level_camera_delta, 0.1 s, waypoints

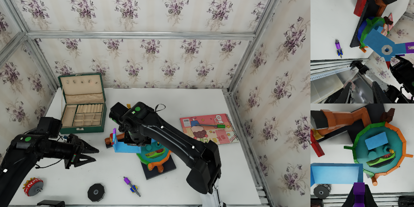R -54 680 367, 2 98 20, 100 -1 -4, 8. L -227 662 301, 77 62 15, 42 -68 60, 31. Camera 867, 1 76 65, 100 -2 0

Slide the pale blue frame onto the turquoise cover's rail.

R488524535498467500492 L500501499500500501499
